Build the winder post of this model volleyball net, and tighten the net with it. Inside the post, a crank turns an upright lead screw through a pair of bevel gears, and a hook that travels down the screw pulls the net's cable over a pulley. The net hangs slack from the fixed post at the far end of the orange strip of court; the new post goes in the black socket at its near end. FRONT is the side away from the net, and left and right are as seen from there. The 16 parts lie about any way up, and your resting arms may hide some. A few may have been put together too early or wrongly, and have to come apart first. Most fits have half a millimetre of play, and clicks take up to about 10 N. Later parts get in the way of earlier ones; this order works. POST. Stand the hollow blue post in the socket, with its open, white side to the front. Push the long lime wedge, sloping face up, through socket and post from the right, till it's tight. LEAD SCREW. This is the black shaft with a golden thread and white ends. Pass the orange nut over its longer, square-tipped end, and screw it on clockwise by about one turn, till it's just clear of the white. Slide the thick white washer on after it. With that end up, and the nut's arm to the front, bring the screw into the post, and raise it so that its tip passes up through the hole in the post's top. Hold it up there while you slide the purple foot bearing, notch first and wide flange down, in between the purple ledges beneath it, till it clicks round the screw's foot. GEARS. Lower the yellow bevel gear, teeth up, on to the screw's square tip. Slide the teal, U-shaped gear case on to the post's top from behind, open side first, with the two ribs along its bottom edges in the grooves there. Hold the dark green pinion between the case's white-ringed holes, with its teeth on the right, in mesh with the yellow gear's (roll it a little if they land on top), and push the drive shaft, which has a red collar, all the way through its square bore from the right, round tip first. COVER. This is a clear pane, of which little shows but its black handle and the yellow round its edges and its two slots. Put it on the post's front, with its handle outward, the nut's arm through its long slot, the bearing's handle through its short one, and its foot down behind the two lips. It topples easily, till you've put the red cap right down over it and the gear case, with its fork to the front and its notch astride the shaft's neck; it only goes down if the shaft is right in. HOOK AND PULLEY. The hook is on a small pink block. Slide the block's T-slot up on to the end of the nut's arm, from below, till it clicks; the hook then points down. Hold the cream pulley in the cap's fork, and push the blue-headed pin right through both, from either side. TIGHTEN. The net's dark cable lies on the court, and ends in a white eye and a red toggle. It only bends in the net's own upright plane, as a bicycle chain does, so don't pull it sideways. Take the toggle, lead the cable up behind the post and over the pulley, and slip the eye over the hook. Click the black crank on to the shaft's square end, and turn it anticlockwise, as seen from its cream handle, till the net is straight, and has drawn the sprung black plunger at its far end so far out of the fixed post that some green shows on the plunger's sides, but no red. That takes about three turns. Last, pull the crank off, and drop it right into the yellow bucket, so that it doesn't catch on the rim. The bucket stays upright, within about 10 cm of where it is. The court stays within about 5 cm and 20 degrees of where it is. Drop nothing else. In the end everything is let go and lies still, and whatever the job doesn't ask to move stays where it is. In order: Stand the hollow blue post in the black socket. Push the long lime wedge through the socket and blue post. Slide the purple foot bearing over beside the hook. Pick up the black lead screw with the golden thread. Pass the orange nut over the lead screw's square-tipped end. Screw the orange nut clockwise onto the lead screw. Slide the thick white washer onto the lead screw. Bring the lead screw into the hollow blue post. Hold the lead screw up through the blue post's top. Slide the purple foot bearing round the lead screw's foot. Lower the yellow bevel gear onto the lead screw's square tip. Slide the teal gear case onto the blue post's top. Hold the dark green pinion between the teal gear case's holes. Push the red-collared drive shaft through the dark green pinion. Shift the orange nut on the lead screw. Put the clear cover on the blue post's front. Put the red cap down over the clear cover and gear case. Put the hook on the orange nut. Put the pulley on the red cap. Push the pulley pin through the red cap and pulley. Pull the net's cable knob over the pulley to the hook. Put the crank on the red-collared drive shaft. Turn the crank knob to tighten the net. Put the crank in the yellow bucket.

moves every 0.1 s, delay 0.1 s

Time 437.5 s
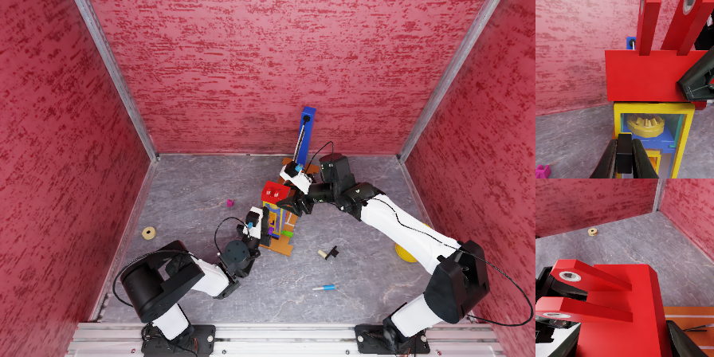C550 R511660367420551531535498594065 L499674363536490593593499464012

R498505499
R498505499
R498505500
R498505500
